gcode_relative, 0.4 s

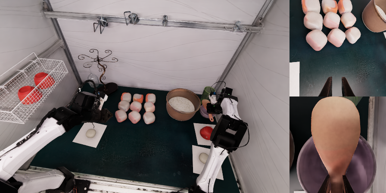R 523 -485 75, 40 1 -92, 4 -100 1, 19. L 302 152 221, 57 -41 -71, -21 -91 36, 17. Camera -91 -58 804, 69 4 -72, 10 -99 4

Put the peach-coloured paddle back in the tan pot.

T1 G91 G1 X-12.7 Y4.6 Z68.4 A-0.2 B-1.7 C0.1 S12.1
T2 G91 G1 X0.0 Y0.0 Z0.0 A0.0 B0.0 C0.0 S15.7
